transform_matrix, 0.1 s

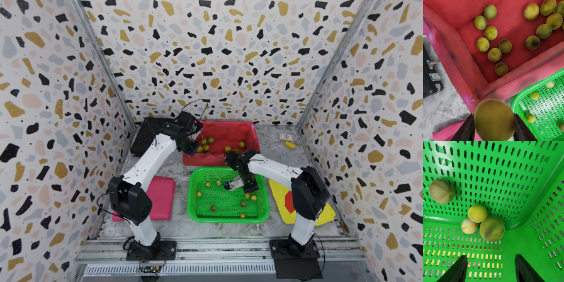R 259 -141 89, 5 -30 -95, 99 16 0, 51. L 382 147 233, 41 -16 -90, -51 -86 -8, 42. Camera -121 69 891, 64 -2 -77, -1 -100 2
right matrix: -0.152 0.987 0.053 0.259 0.940 0.161 -0.299 -0.141 -0.304 0.005 -0.953 0.089; gripper: 0.051
left matrix: 0.755 -0.511 0.411 0.382 -0.491 -0.856 -0.161 0.147 0.434 -0.080 -0.897 0.233; gripper: 0.042

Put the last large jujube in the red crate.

right matrix: -0.155 0.987 0.046 0.267 0.935 0.161 -0.315 -0.141 -0.318 -0.005 -0.948 0.083
left matrix: 0.754 -0.511 0.412 0.382 -0.491 -0.856 -0.162 0.147 0.435 -0.081 -0.897 0.233; gripper: 0.038
